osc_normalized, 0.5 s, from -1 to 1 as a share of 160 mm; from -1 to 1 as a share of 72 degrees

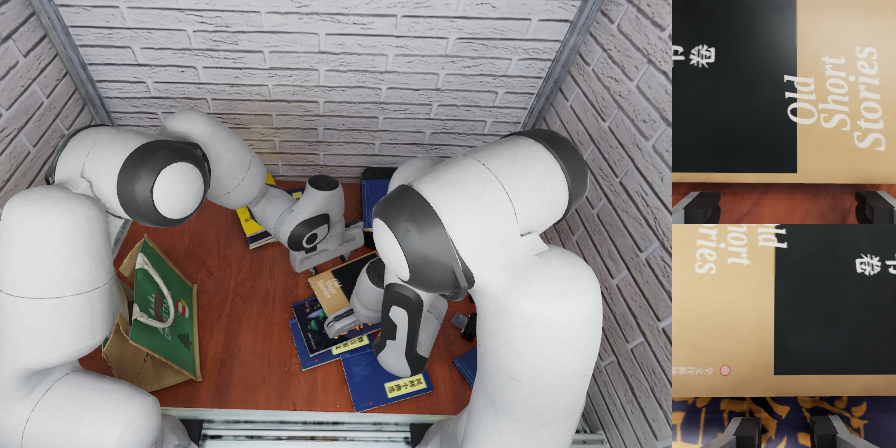R 285 -122 32, 14 7 -99, 47 -88 0, 26. L 442 -38 34, -10 -5 -99, -47 88 0, 75. Camera -115 -40 891, 63 -1 -78, 1 -100 3

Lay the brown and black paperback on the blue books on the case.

[0.003, -0.001, 0.002, 0.000, 0.000, 0.000, 0.34, 0.000, 0.003, 0.001, 0.000, 0.000, 0.000, -0.98]
